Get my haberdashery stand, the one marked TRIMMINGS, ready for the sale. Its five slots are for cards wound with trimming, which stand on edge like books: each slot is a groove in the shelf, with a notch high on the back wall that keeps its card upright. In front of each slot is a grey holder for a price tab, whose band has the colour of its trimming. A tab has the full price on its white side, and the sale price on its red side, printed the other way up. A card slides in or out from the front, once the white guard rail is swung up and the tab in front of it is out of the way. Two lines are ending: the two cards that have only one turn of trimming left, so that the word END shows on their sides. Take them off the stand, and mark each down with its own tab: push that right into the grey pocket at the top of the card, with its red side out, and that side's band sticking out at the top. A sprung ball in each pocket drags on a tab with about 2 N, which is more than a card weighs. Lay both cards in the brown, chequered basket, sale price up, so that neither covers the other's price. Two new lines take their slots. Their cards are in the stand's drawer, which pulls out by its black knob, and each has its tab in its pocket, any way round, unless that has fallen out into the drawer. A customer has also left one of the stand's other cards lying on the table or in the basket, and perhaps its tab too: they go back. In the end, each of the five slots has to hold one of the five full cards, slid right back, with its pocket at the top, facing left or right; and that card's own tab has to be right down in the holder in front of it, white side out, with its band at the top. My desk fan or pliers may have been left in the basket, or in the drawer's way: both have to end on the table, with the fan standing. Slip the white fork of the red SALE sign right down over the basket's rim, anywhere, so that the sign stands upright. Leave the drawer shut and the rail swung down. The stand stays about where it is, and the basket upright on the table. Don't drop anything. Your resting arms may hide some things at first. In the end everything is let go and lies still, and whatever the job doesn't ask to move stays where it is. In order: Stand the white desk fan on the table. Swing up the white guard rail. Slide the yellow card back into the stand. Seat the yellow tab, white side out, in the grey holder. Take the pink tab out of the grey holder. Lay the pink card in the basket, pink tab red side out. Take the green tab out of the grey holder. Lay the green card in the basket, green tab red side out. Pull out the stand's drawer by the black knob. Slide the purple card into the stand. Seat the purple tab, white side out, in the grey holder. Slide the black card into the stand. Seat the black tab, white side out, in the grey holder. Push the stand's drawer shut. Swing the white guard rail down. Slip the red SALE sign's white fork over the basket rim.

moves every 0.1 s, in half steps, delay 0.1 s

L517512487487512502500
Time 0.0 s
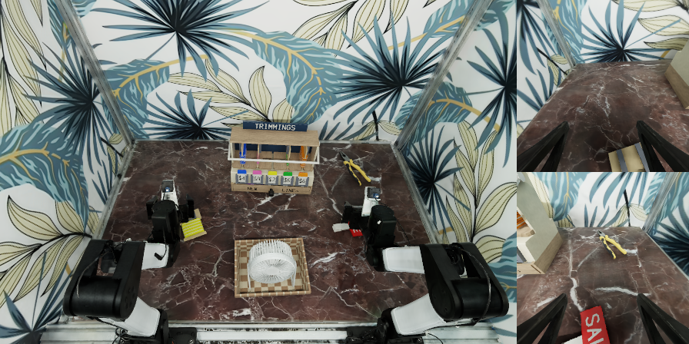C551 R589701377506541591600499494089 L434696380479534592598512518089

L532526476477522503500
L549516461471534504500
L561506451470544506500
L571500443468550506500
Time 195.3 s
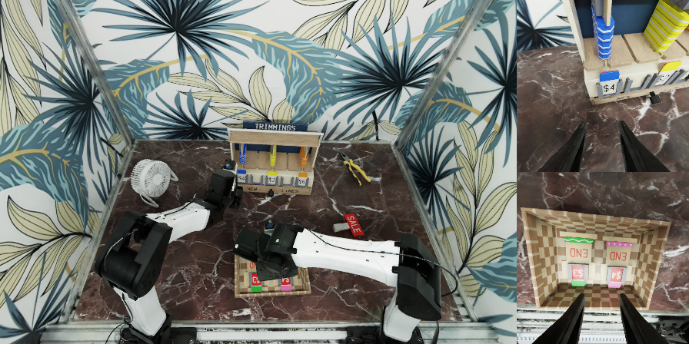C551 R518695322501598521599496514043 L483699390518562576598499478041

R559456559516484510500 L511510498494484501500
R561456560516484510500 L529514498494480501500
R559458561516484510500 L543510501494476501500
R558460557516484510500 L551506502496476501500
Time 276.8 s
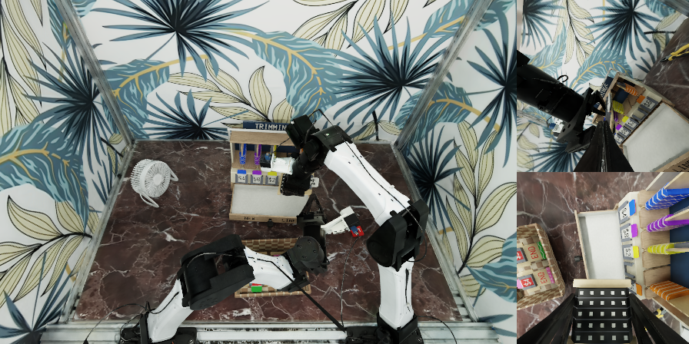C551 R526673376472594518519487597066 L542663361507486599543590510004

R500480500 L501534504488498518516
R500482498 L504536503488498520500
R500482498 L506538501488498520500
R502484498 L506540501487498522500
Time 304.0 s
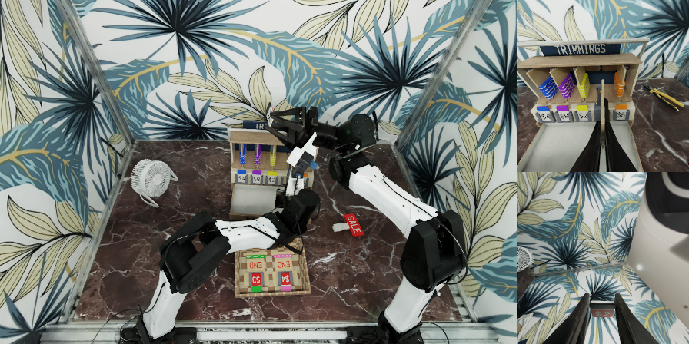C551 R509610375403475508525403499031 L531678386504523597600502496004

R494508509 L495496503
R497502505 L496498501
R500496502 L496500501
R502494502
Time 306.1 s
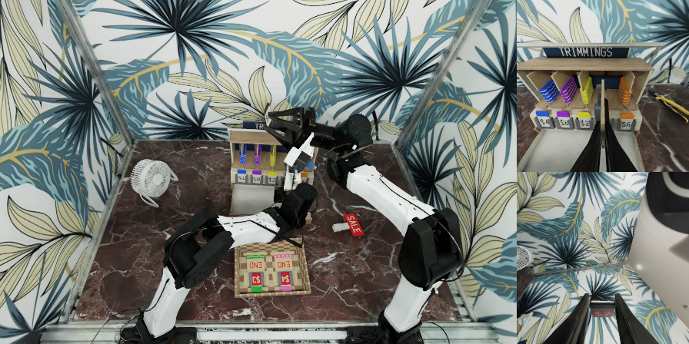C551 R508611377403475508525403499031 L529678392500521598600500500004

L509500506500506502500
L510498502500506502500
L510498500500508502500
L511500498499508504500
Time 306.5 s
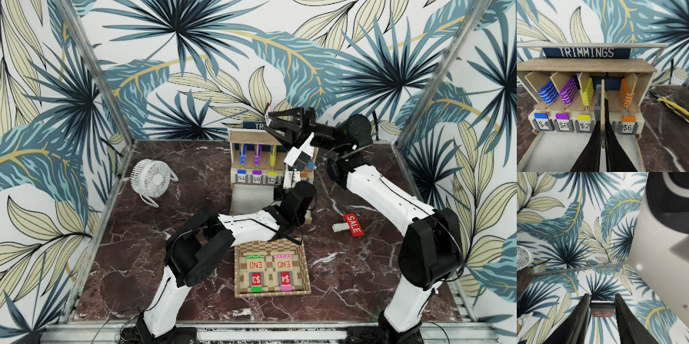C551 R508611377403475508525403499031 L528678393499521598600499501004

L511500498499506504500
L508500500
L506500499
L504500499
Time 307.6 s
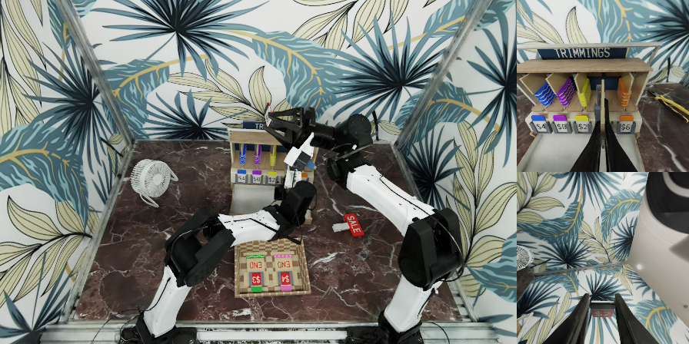C551 R508611377403475508525403499031 L530678393502521598600501498004

L502504519
L501502527
L498500530
L497500532500500502500
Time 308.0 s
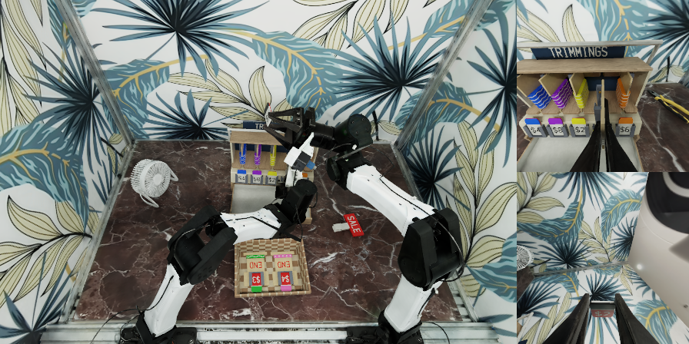C551 R508611377403475508525403499031 L531679396502521598600501498004

L499500535
L498504538
L500506541
L499506545
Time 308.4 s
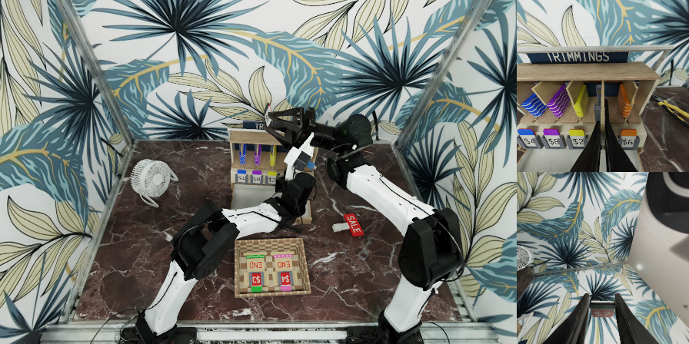C551 R508611377403475508525403499031 L531678402502520598600501498004

L499504545
L499504533
L499506526
L499506522
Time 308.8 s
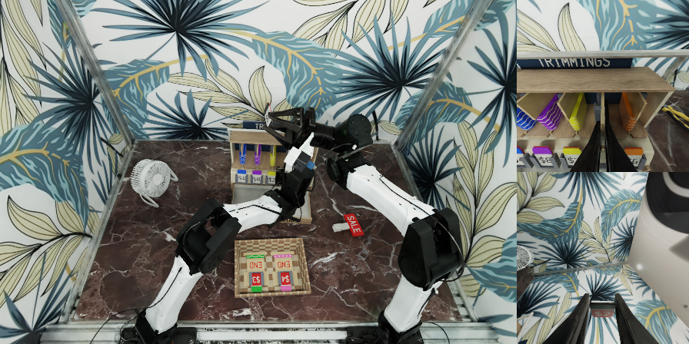C551 R508611377403475508525403499031 L531678408502520598600501498004

L499506522
L498506522
L498506520
L498506520
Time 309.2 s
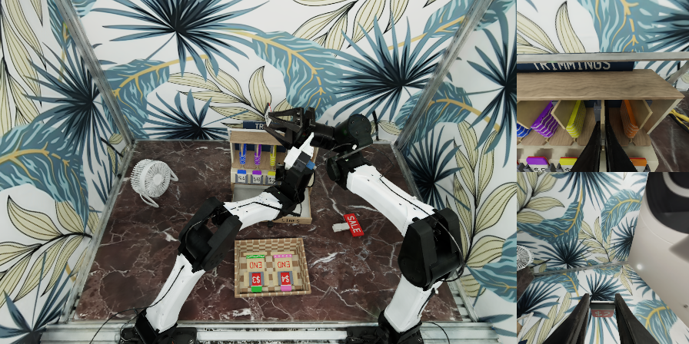C551 R508611377403475508525403499031 L531678411502521598600501498004

L497504516
L495504515
L497502514500500500500
L498502512
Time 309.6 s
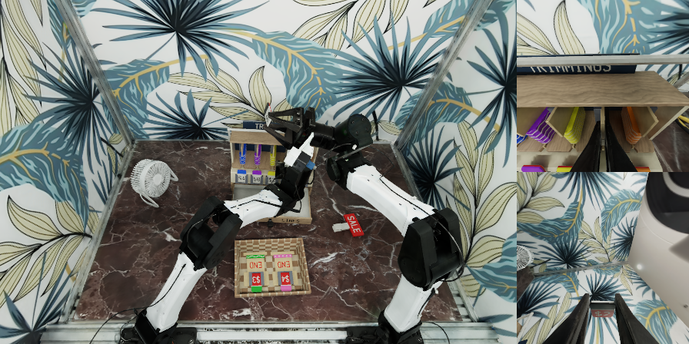C551 R508611377403475508525403499031 L531678414502521598600501498004

L496504507
L497504505
L497504505
L497504505
L497504505
L497504505
L497504505
L497504505
L497504504
L497504504
L497504504
L497504504
L497504504498500500516
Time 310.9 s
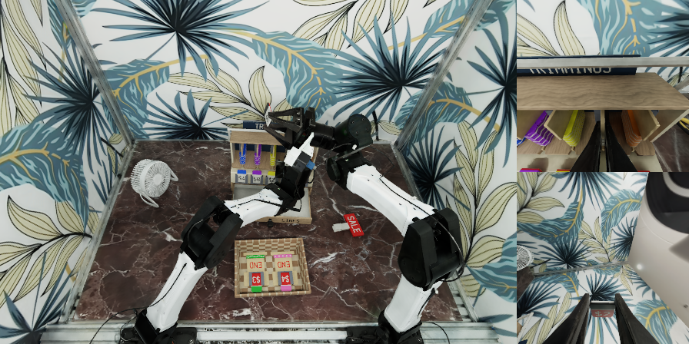C551 R508611377403475508525403499031 L531678414502521598600501498004

L497504504498500500516
L495504503498500500510
L491504504
L491504504
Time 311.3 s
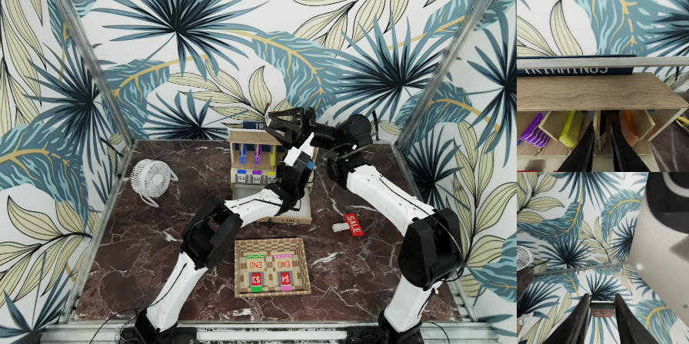C551 R508611377403475508525403499031 L532678414504521598600501496019

L491504504
L491504502
L491504502
L490500488
L491494476500496498500
L492488449498502498500
L497470424499510494500
L494440411498526489500
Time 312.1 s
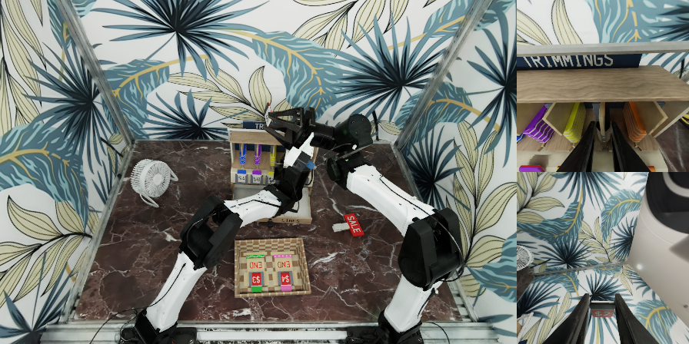C551 R508611377403475508525403499031 L529681413502523597600502497019

L487414416499540484500
L498414438502534480500
L495408446502536478500
L489420447500538480500
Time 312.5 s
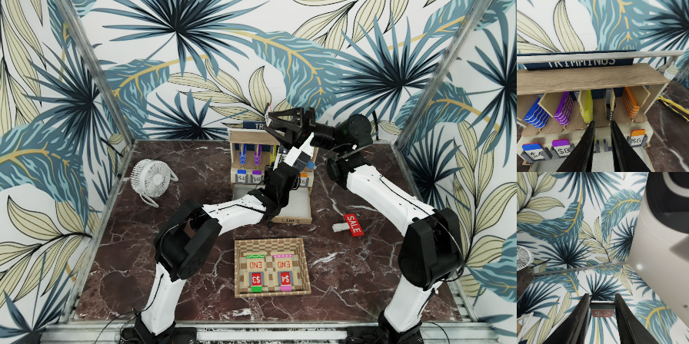C551 R508611377403475508525403499031 L524674404515526595599499485020

L480438437497540485500
L477428434495544483524
L480424430495546483524
L482432429493546484513
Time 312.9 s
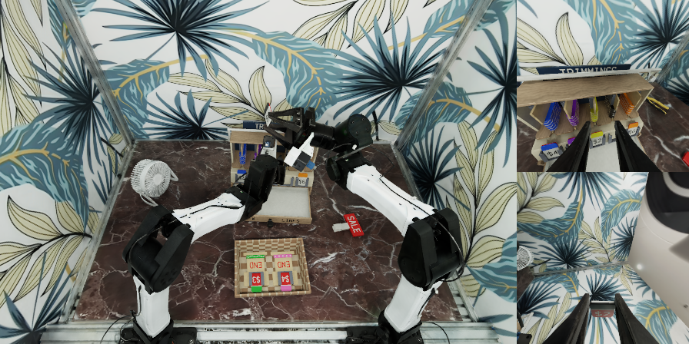C551 R508611377403475508525403499031 L516665399530526592595491471037

L482438427491546486500
L481444425488548487500
L479452424488548489500
R498500498510500502500 L479450424488546487500
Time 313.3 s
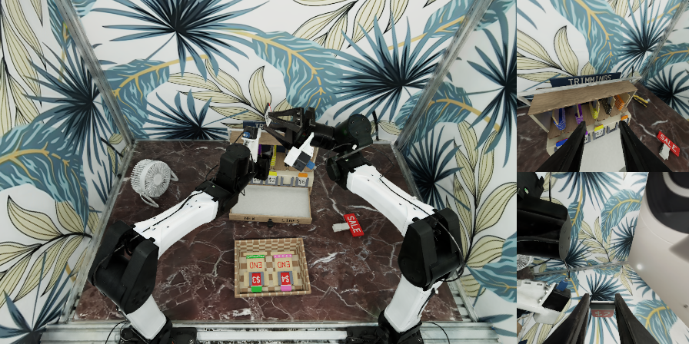C551 R508611377403475508525403499031 L507653394546526585589483457044

R495498495520500504500 L479448422489548485500
R494498491529500506500 L482448421489548485500
R486506491536500505500 L480442420489548485500
R477518493538500506500 L484434419491548484500
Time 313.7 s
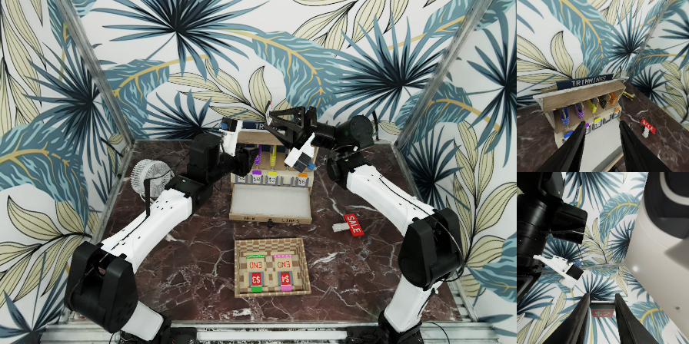C551 R508609375404472507527404492031 L497646388560527575580475445044

R472530498540500506500 L486422420493548482500
R470536498540500504500 L486412420496548481500
R472534496542500505500 L484408417498548481500
R475528493544500507500 L485412415498550481500
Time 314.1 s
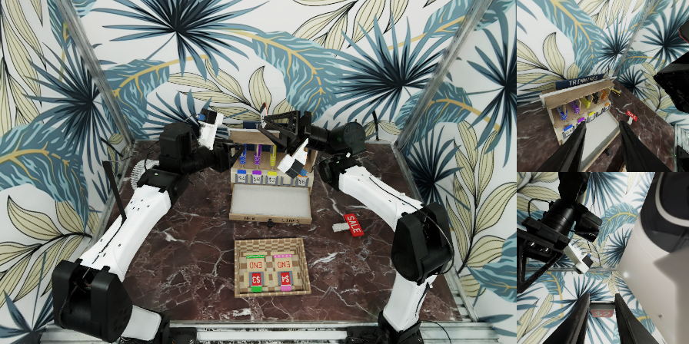C551 R505612375405469501530408474031 L488635383574524563567465434044

R473526492544500507500 L485414415497548483500
R473528494544500507500 L484414417499546484500
R473530494542502505500 L487418422501544484500
R471534494546502505500 L498426438503538486500
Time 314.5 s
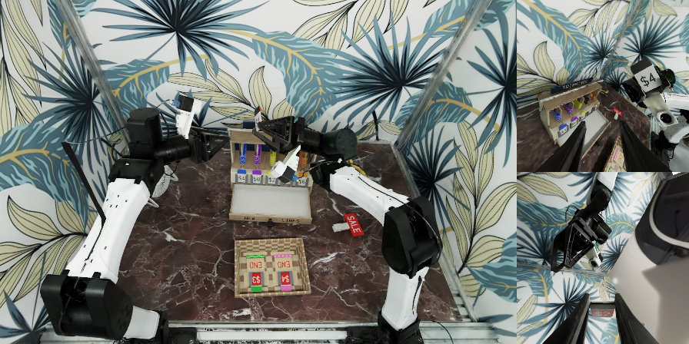C551 R501614374406466495533416458031 L479622377584518551554459426044

R467538493550500506500 L507434456504532491500
R462542494554500507500 L526460475505524495500
R460548494554500507500 L537484487504516499500
R461548492556500507500 L538498485502512498500
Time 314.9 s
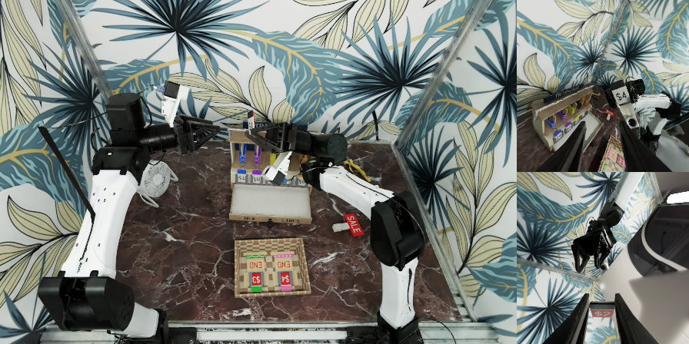C551 R497617374407464488536427442031 L478614376588514545547459422044

R465544493553502509500 L532496484502510498500
R473538494542502507500 L528492481504508499500
R476536495534502505500 L524490482504508499500
R478534498530500504500 L524490482506508499500
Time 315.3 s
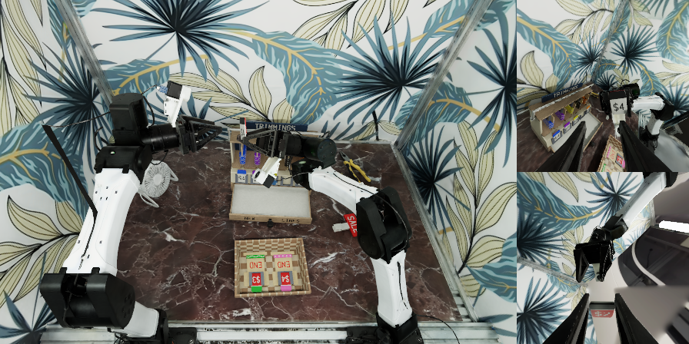C551 R493621373409464480538443427031 L479615376589514544546458422044

R478534499528500504500 L524490482506508499500
R475538503524500501500 L522492484504506501500
R479538504518500500500 L513494486
R479534504515500499500 L504496491
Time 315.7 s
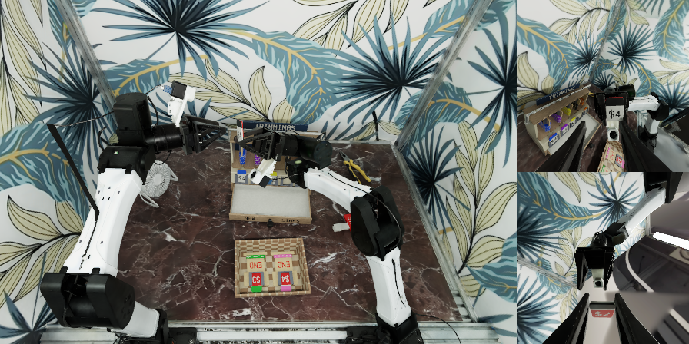C551 R491622372410465476540454421031 L482615375590514542543459420044

R478534506512500500500 L500496492
R478534508508500500500 L499496494
R482534509 L499498496
R484532507
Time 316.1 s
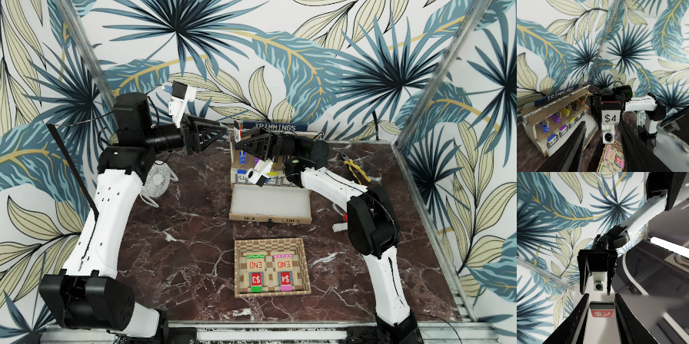C551 R489622372410465474540458418031 L482614374590513541543460419044

R488528508 L500504500
R488528508 L500504502
R488528508
R491526506
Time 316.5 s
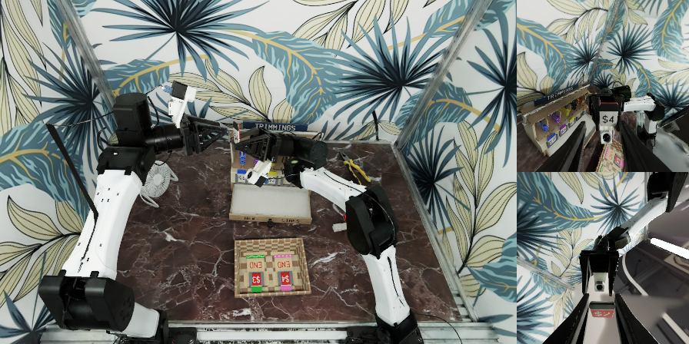C551 R489624372410466473540459418031 L482614374590513542543459419044

R493518503
R498506500
hold
hold
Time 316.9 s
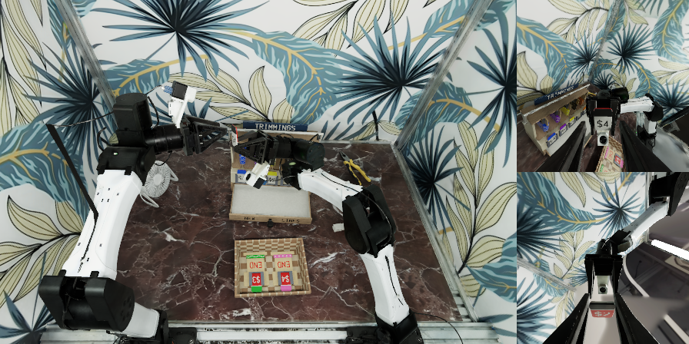C551 R488626373410466473540459418031 L482614374590514542543459420044

hold
L503498505502498498500
L506496509505498497500
L518498512505496497500
L523502515503496495500
L520504512
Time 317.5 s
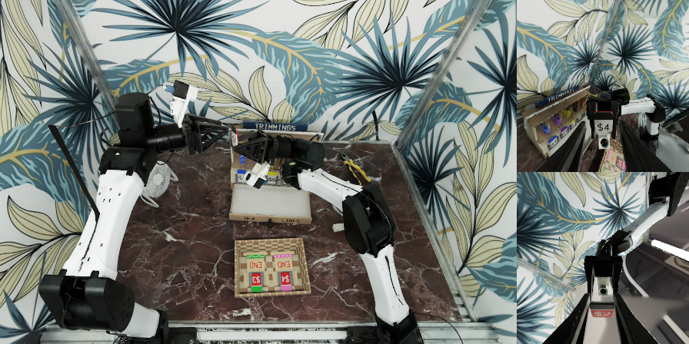C551 R488626373410466473540459418031 L484614375590512542544462419044

L516504513
L514502513
L516504511
L516508511
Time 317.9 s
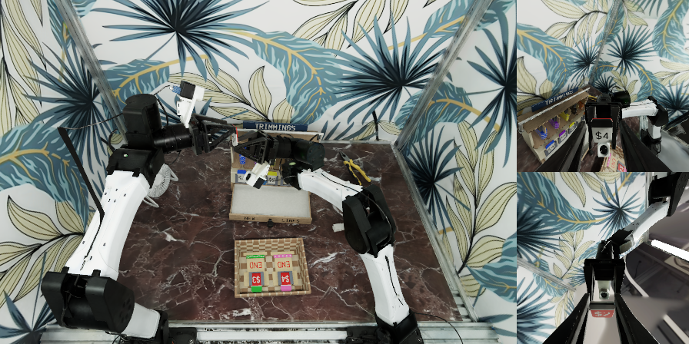C551 R488626373410466473540459418031 L487614375589511543544462419044

L514514511497500495500
L514520509495502497500
L510518510495500497500
L506512509
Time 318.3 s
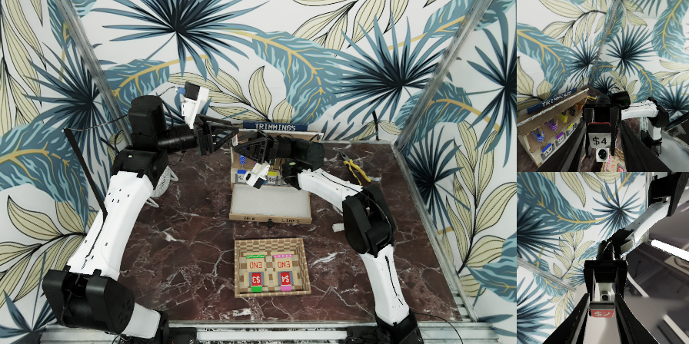C551 R488626373410466473540459418031 L489614375590511543543462418044

L504512509
L504512509
L502512509
L502510509
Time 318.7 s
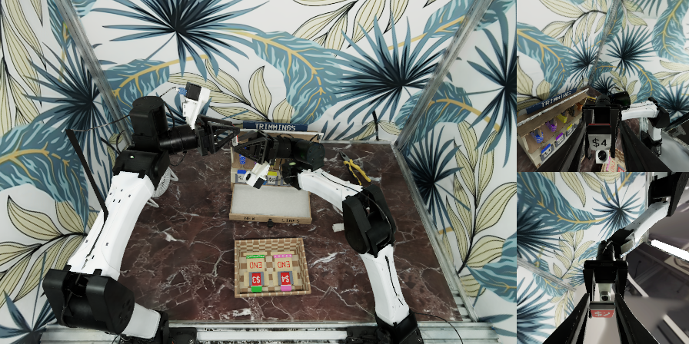C551 R488626373410466473540459418031 L489615376590510543543462419044

L501508506
L501506504
L502504502
hold
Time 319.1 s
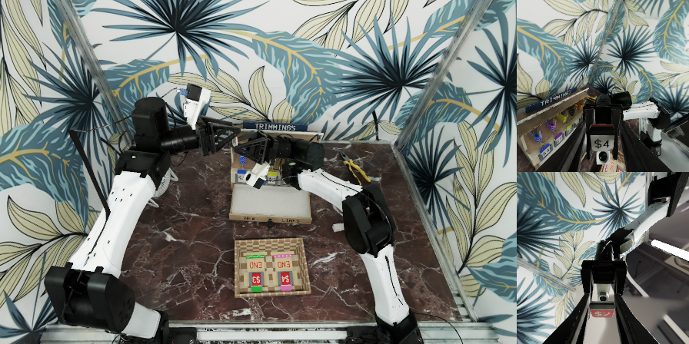C551 R488626373410466473540459418031 L489616376590510543543460419044

hold
L500500500500502500479
L500500500500502500479
L500500498500502500489
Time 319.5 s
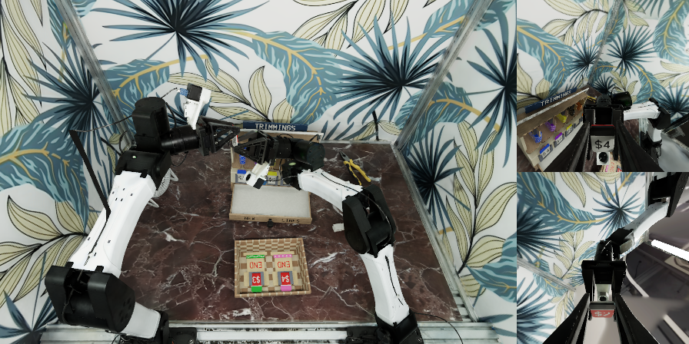C551 R488627373410466473540459418031 L490616377590510543543460419033

L500500498500502500493
L500498498500502500493
L500500498500502500493
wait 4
R500498500500500500514
R500498500500500500513
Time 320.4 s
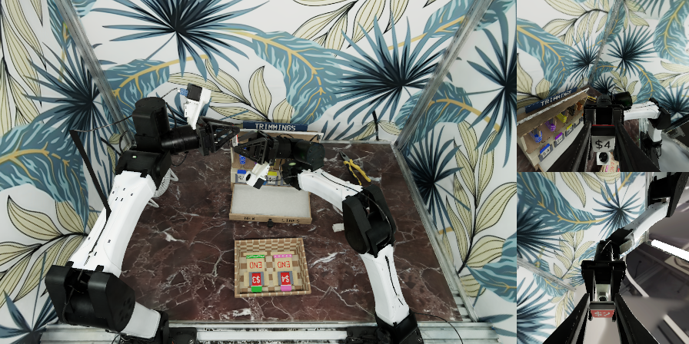C551 R488627373410466473540459418036 L490616377590510543543460419031

R500498500500500500508
L498496498
L498494500
L498494500
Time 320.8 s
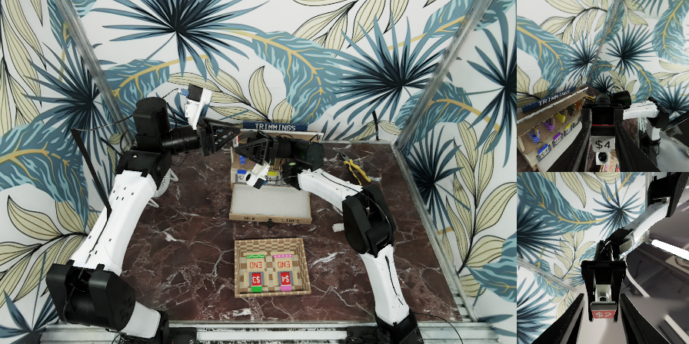C551 R488627373410467473540458418044 L490617377590511542542459419031

L498494500
L498496500
R516500501 L489492496
R534504503500498502500 L479488492
R541512508484498499500 L482488490
R544520515466500495500 L486486491
R544524515454502495500 L492482488
R544508507451504498500 L494482489
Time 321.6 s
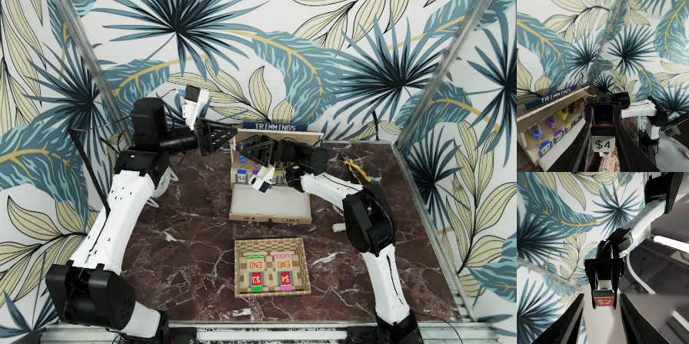C551 R492634374408467477538445426044 L488617377590512542543458420031

R545490501451506502500 L494482489
R546486503451508502500 L494482489
R547492510449510502500 L496482491
R544500513445510501500 L497486493
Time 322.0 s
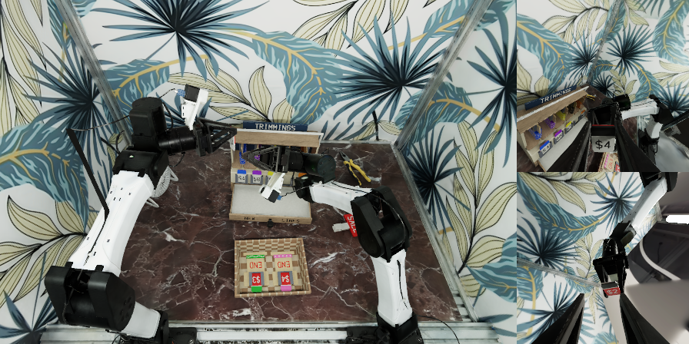C551 R497636373407466488534427441044 L488616376590511542542459419031

R543508517443510500500 L498494498
R541510519441510500500
R541512519441512500500 L499506504
R541512519440512502500 L500506502
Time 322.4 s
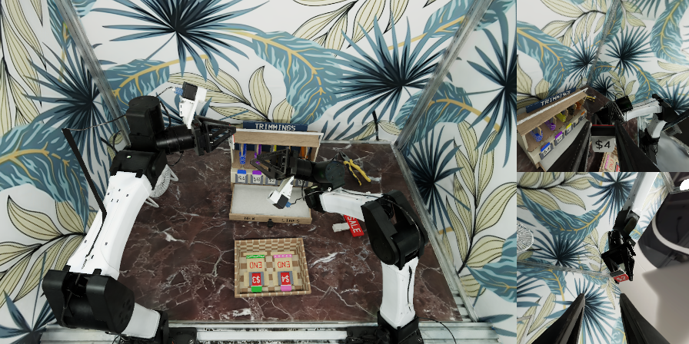C551 R502640373406467499530413460044 L488614375590510542542460418031

R541512517440514502500 L500506502
R541516519440514502500 L500506502
R543520519440514502500 L500506502
R543520519440514502500 L502506502
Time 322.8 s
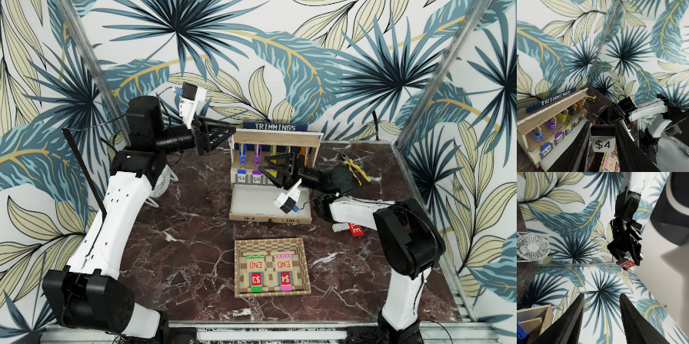C551 R507644372405471513527405485044 L488614375590510542542460418031

R543524519440516502500 L502504502
R543524517440516502500 L502504502
R543526517440518502500 L502504502
R543530517440518504500 L502504502
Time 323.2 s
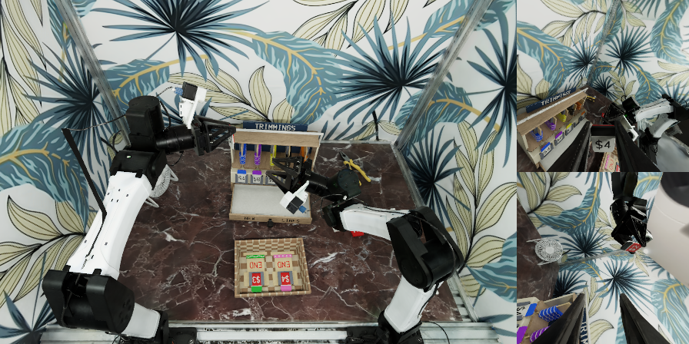C551 R513648372406478527526404510044 L488614375590510542542460418031

R544532515440518504500 L502506502
R544536515440518504500 L500504502
R544536513440520504500 L500504502
R545536511440522504500 L500504502
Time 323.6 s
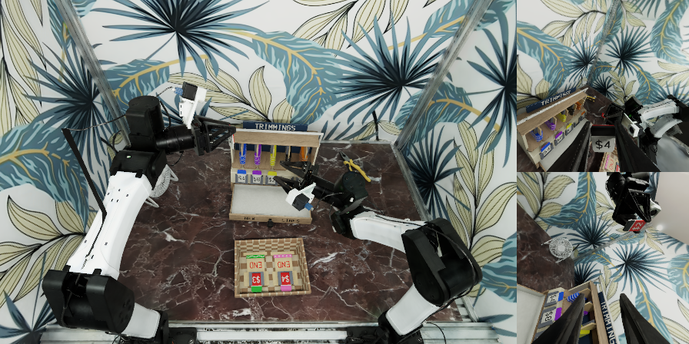C551 R518653372409487539528410535044 L488614375590510542542460418031

R545536511440522504500 L500504502
R547538512440522504500 L500504502
R547542510440524504500 L500504502
R547546508440526504500 L502504502
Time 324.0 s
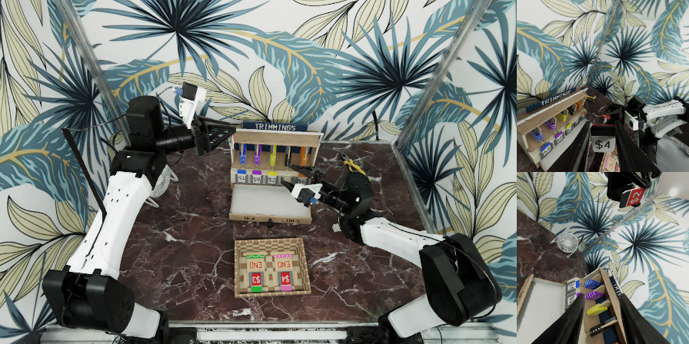C551 R525657372414500552534425556044 L488614375590510542542460418031

R546548505442526504500 L500504502
R548546506442526504500 L500504502
R548546504444528505500 L500504502
R549546502444530505500
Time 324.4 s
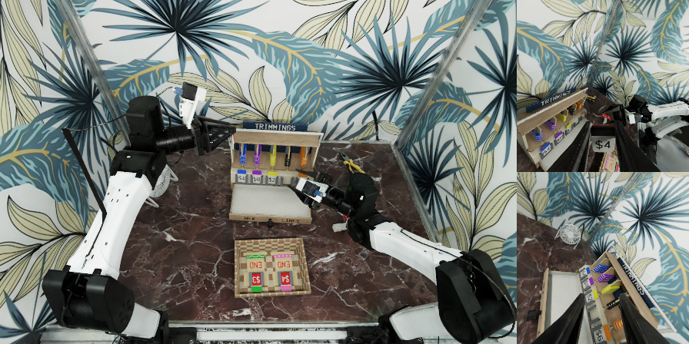C551 R530661372420513559541440568044 L488615375590510542542460419031

R549542502446530505500 L500514518503484505490
R549542502446532505500 L499526535506470509490
R546538503450530504500 L513542546508460512490
R544528503454530505500 L530544545514456513490
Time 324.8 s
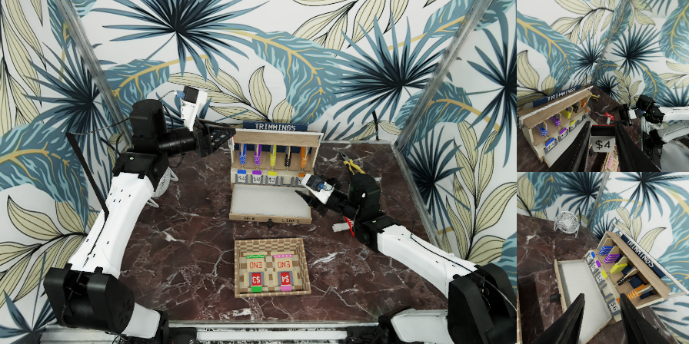C551 R536668371429530564551459575044 L487620378587514548549459423031

R536510505466526505500 L527526536518462512490
R533502507472526507500 L525518538520458512490
R533500507472526507500 L524512544524456511490
R531498508476524507500 L522512543522456511490
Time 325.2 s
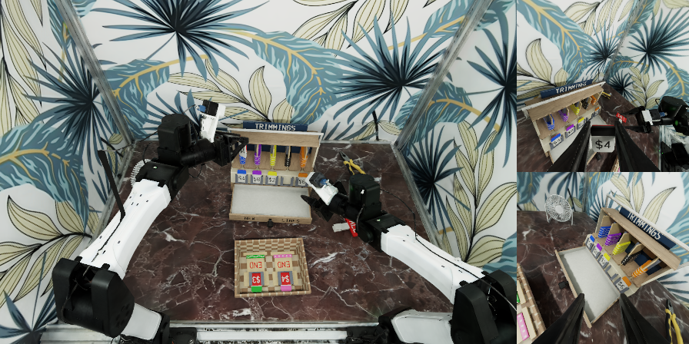C551 R541673370438544565561474575044 L494631383577521561564464432031

R533496509476526505500 L528522544520456510490
R533496507474528505500 L526528554518452510490
R531494508478526506500 L522532553516454510490
R533496509478526506500 L522540553514454509490
